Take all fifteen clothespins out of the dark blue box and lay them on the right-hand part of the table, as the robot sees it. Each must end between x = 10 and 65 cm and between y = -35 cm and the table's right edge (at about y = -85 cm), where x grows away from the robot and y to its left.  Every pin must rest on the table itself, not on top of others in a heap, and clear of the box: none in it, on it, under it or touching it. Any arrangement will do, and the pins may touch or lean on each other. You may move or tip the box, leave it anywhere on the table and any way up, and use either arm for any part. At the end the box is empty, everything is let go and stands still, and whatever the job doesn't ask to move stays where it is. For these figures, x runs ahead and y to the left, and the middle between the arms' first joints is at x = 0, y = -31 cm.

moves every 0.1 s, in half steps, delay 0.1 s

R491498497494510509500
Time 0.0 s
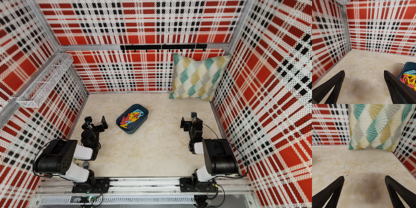C550 R558696380504526596600498497087 L398687376479505598598497521087

R483496495489522520500
R442488492478526534489
R413480493471530544489
R382488486458528548484
R370508476444528551490
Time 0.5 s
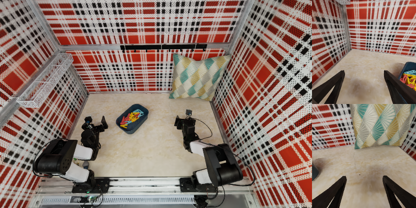C550 R544692381502535594599514492075 L398687376479505598598497521087

R370528466433528544486
R375538461428530539491
R383550460433534522488
R387550457442538506492
R386546455454538494490
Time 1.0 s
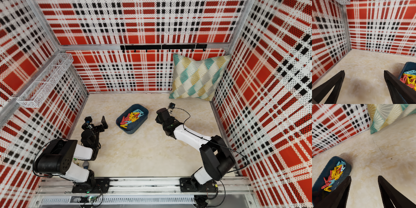C550 R509688380494563578591536478055 L398687376479505598598497521087

R385538457463538486493
R394532462470536481491
R402530464471534477494
R427528464475530474493
R445526467477526472495
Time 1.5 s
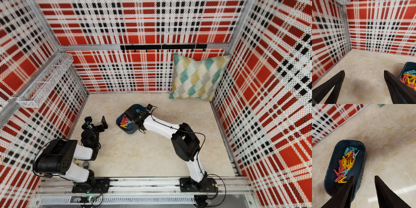C550 R475693375503578563587529459041 L398687376479505598598497521087

R474524468480518469495
R491520471482512467500
R518518475487508470500
R531514480491506473500
R540512483494504477500
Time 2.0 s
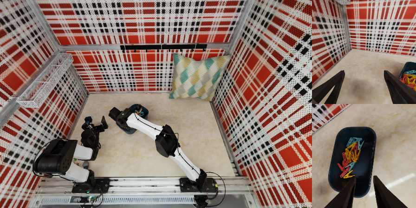C550 R463695373512583555585519451036 L398687376479505598598497521087

R531508490498504480500
R523506494499502484500
R520504497502502486500
R516506497502502489500
R510506498501502492500
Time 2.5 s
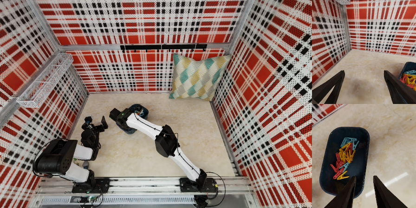C550 R466695371518583553586513450036 L398687376479505598598497521087

R504504499
R502506498
hold
hold
hold
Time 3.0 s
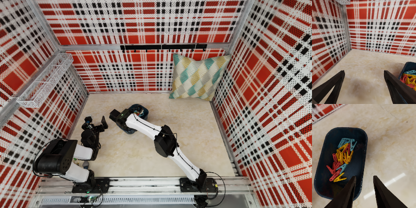C550 R467696371522582553586510449036 L398687376479505598598497521087

hold
R500514510503508504500
R502532522503516504500
R504550534503518504500
R506562544503516504500
R516562546501514504500
R519554551503514504500
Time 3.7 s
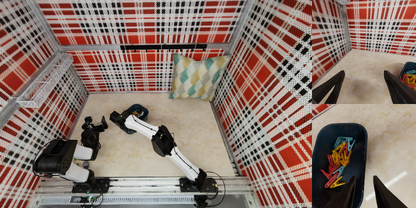C550 R467704374524582551582510444036 L398687376479505598598497521087

R522552545500512502500
R520552535500510500500
R512536522500506500464
R509520515500504500464
R504512511500502502485
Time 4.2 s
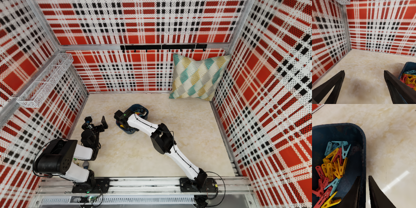C550 R470711379528582550579510440010 L398687376479505598598497521087

R504512509500502502495
R504512509500502500495
R506512509500502500495
R505504507
R505496505
R503482508500498502495
R502466512503492504495
R514456508505486505495
R527444503505480507495
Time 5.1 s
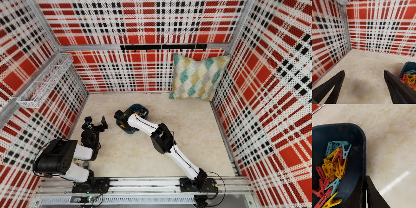C550 R470711380527582551580511440005 L398687376479505598598497521087

R547442490501482504495
R554440482499484504495
R528444489501488508495
R505448495504490509495
R485452505506492513495
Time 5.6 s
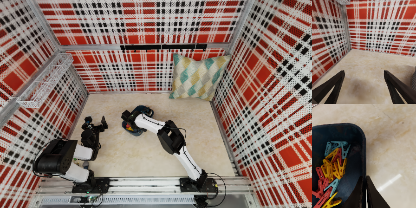C550 R482709376528582549584504446005 L398687376479505598598497521087

R481454505506494513495
R483454505506496513495
R484454503506496513495
R485454505506498513495
R487460504508498511495
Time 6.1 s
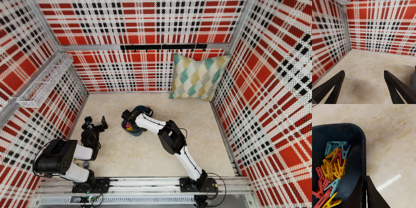C550 R481707376525583549585505448005 L398687376479505598598497521087

R491474506507500507495
R493492505
R497504505
R498504502
R498504502
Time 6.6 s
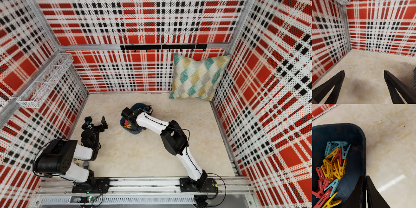C550 R480702377522583552585510448005 L398687376479505598598497521087

R500504502
R501504504
R500504502
R500504502
R500504502
R500504502
R500504502
R500504502
R500504502
R500504502
R502506502
R502506500
R502506500
R500504500
hold
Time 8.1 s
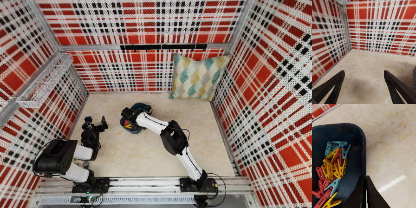C550 R480703377522582552585510448005 L398687376479505598598497521087

hold
hold
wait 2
R498494502500492502495
R495490505501486504495
R504482499503474504495
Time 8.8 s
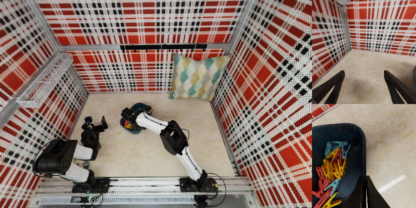C550 R480703378522582553585511449005 L398687376479505598598497521087

R514474489500462502495
R535456480498450500495
R543438478500440502495
R558430471497434494495
R567434464494428487495
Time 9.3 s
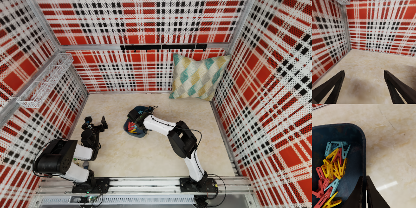C550 R488702374514583555595504469005 L398687376479505598598497521087

R569438463494424477495
R571442463494424468495
R571442463497424460495
R571440463500424453495
R576440460502424445495
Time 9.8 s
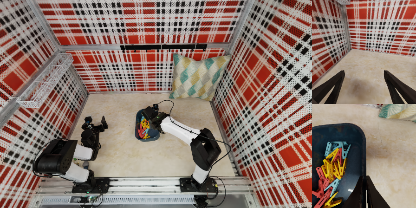C550 R505690369508581558599485507005 L398687376479505598598497521087

R580440457505424438495
R581438461514426432495
R577438466522426431495
R574440471533430433495
R568440480539432436495
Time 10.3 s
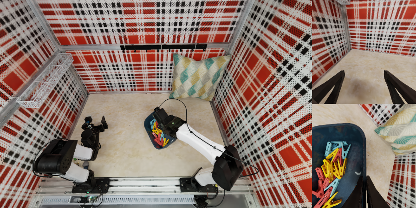C550 R521678361511572568575449542005 L398687376479505598598497521087

R559442488548442441495
R549444491555448444495
R536450496558460449495
R530452499561468455495
R521456502562480459495
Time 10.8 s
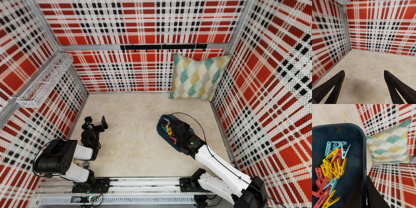C550 R535672356510548587537417541005 L398687376479505598598497521087

R517458503562488463495
R490446500563486466495
R465432496564482472495
R460408513571470475495
R471396532577464474495
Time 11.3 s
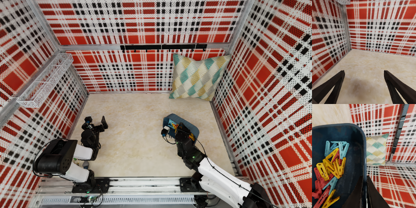C550 R537672355509518598509402518005 L398687376479505598598497521087

R497402549574464471495
R501408553573460467495
R505428560563456466495
R506442566555454468495
R513450571548454471495
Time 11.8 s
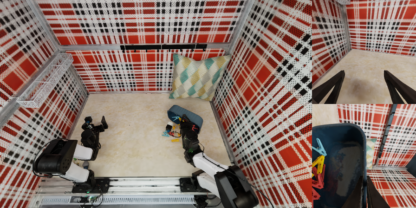C550 R545671370503495600490401496005 L398687376479505598598497521087

R514452579542456472495
R518448588540456473495
R523456593536458473495
R528470590530462472495
R529482586525468471495
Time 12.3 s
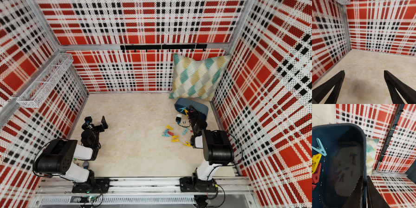C550 R560676393492489599480403488005 L398687376479505598598497521087

R515486560521474472495
R501490538518480475495
R483490509515482479495
R475486494513484483495
R476480488512484486495
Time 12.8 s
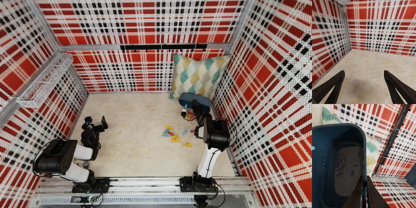C550 R567678406485485598473405482005 L398687376479505598598497521087

R479478487512486488495
R479480487512488488495
R481480487512488488495
R484482489510490490495
R488490492505492493495
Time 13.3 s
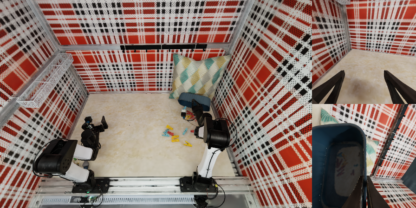C550 R566676405481482597470407477005 L398687376479505598598497521087

R493498493
R495502497
hold
hold
hold
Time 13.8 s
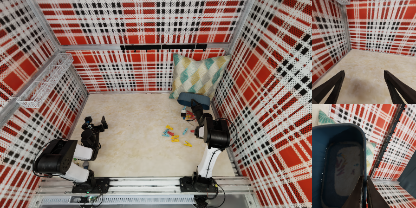C550 R564675405478481595469409474005 L398687376479505598598497521087

hold
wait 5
R505498507
R510498512
R513494518
R516486522
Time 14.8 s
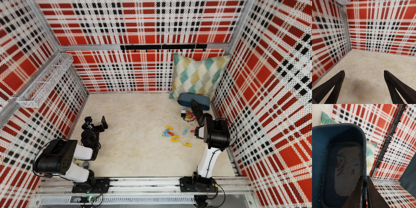C550 R565676405478482596469408475005 L398687376479505598598497521087

R518472519502502502495
R517464515503504504495
R512464510494514511495
R510458508487522521495
R489456504467536540495
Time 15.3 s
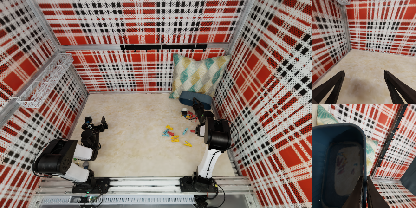C550 R568672407483483597469407478005 L398687376479505598598497521087

R461468499447544558495
R420496494426546576495
R399524493412548589495
R383556492399544597495
R373582484390540599495
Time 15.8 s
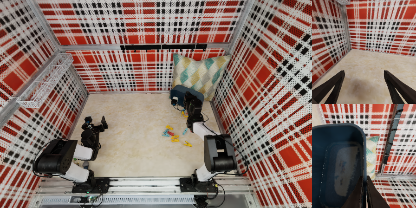C550 R549658406501508600505400508005 L398687376479505598598497521087

R369604470384538600495
R359620462380534600495
R357648450379532597495
R359664438380530592495
R361660435393526586495
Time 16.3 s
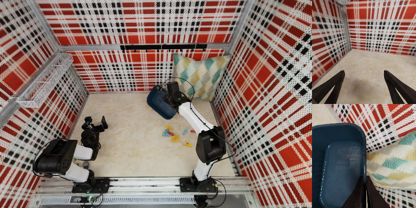C550 R520664407492560579560439552005 L398687376479505598598497521087

R358642442406524580495
R358620454429520571495
R355600471447516566495
R368588479461512554495
R380580489472510546495
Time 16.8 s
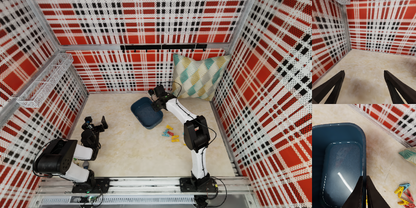C550 R496689400470582548581496559005 L398687376479505598598497521087

R401572493479506532495
R419566492483504521495
R439560490488500512495
R454556490491498508495
R466554492493498507495
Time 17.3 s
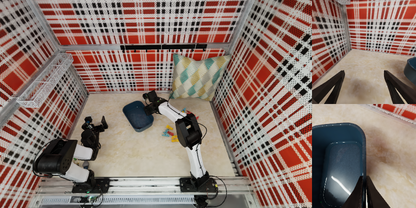C550 R482699399461581542582511555005 L398687376479505598598497521087

R476558492493498505495
R482562491491498504495
R484560491491498504495
R484554489490498502495
R485548486490496502495
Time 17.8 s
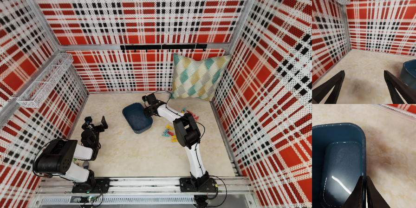C550 R481705399460581542582512555005 L398687376479505598598497521087

R484540489491496504495
R486536488491496504495
R486534488490496502495
R486534488490496502495
R485534486490496502495
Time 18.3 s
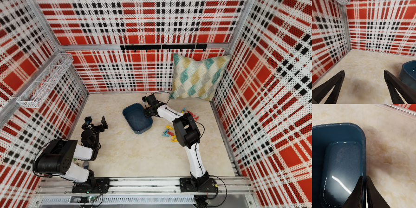C550 R481706399460581542582512555005 L398687376479505598598497521087

R486534488490498502495
R486528488490498502495
R488516490494498503495
R491502495
R495500497
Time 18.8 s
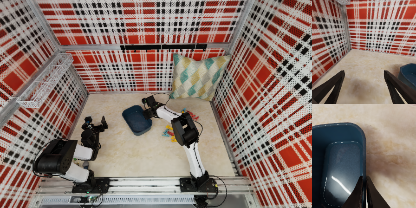C550 R479711398459582539582514556005 L398687376479505598598497521087

hold
hold
hold
R502500500500500500531
R502500500500500500531
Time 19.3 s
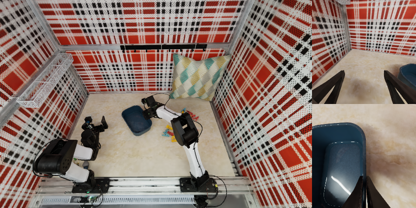C550 R479711397458582538581515556009 L398687376479505598598497521087

R507482495500500498523
R514466489
R525434481
R534402474
R536382473
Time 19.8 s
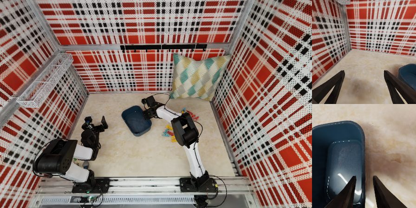C550 R479710396459583536581516556035 L398687376479505598598497521087

R534378476
R525412483
R524450488
R521476492
R521482494
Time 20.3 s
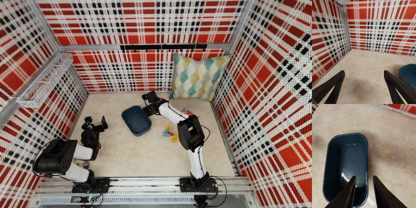C550 R481696392457582538581516556035 L398687376479505598598497521087

R518478497
R518478499
R514476502
R511476502
R505478503
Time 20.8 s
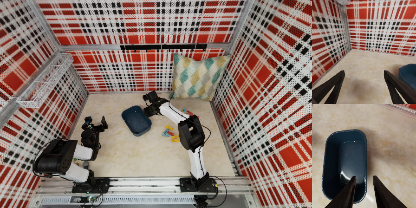C550 R483695392459583536581516556035 L398687376479505598598497521087

R500488502
hold
R500504502
R502506500
R500504500
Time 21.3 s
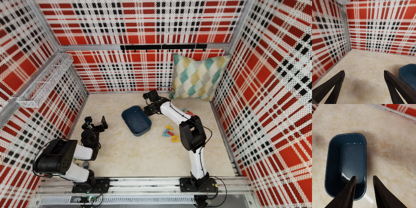C550 R483693392458582538581515557035 L398687376479505598598497521087

R500504500
R500504500
R500504500
R500504500
R500504500
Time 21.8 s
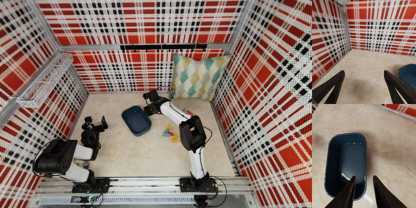C550 R483693392458582538581515556035 L398687376479505598598497521087

R500504500
R500504500
R500504500
R500504500
R500504500
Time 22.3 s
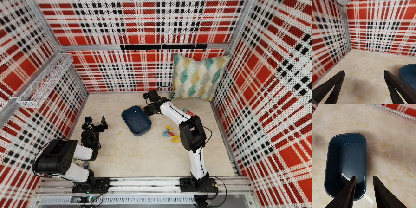C550 R483693392458582538581515556035 L398687376479505598598497521087

hold
hold
R500504500
R500504500
done
